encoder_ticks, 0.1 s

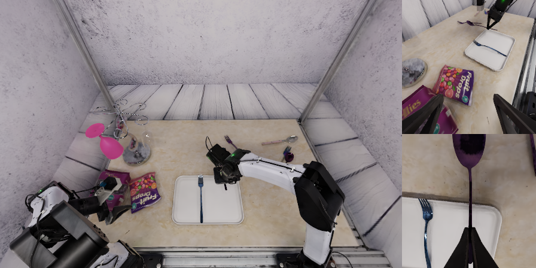R joints 44 112 81 -46 10 36, 318 -39 68, 28 2 -96, 11 -99 1, 6. L joints 53 84 52 -81 51 119, 199 355 151, 46 -68 -57, -82 -57 0, 83. Camera -60 63 800, 66 0 -75, 0 -100 -1
2551,3327,2967,1523,2163,2457,6,2648,3006,2636,1126,2626,3405,83

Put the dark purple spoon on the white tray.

2613,3329,2998,1487,2186,2548,0,2648,3006,2636,1126,2626,3405,84
